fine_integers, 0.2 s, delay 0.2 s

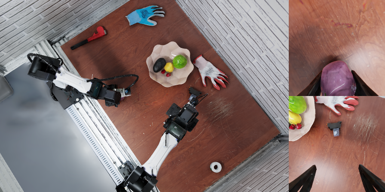R 396 -180 149, 46 14 -88, 30 -95 0, 89. L 186 102 23, 36 -19 -91, -47 -88 0, 53. Camera 166 -170 1443, 10 13 -99, 81 -59 0
39643,-18036,14913,-29406,-4587,-7484,8884,18630,10159,2329,28946,-7208,6112,5333

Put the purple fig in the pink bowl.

39621,-18039,14917,-29409,-4585,-7472,8954,19105,11161,6255,29744,-6920,5464,4848
